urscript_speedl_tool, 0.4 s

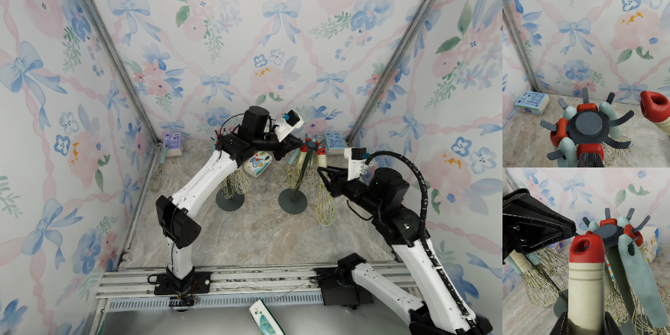R 244 524 387, -55 23 80, 82 35 46, 26. L 170 500 476, 94 27 21, 22 -1 -97, 6. Camera 913, 2 80 60, 100 -3 0

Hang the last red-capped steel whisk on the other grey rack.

speedl(in_tool([-0.015, 0.007, 0.018, -0.02, -0.05, 0.02]), a=5) # right
rq_move(255) # right
speedl(in_tool([0.000, 0.000, 0.000, 0.00, 0.00, 0.00]), a=5) # left
rq_move(255) # left
